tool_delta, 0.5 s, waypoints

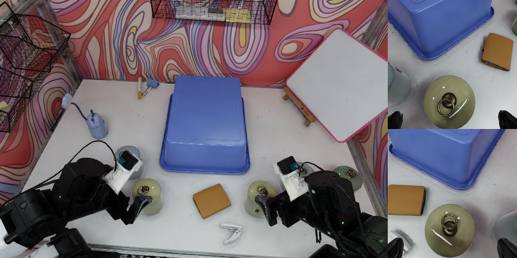R 210 590 281, -36 64 68, 88 -1 47, 93. L -148 590 292, 53 65 55, 72 0 -69, 93. Camera 736, 0 77 64, 100 0 0

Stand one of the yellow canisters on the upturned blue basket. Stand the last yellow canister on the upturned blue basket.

R478498552501500499501 L476496552501500499500
